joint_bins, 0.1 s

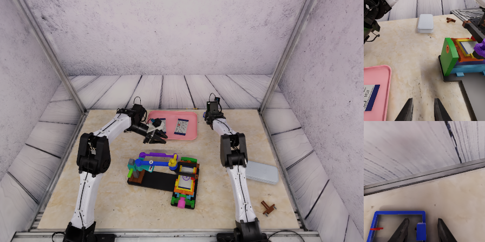R joints 8 156 129 -15 16 14, 686 -273 21, 76 -21 -62, -27 -96 0, 34. L joints -16 138 118 -63 64 82, 422 21 129, -20 -88 -43, -97 22 0, 24. Camera -133 -67 892, 66 0 -75, 0 -100 0

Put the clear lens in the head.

128 128 127 128 129 129 96 128 128 128 128 128 128 69
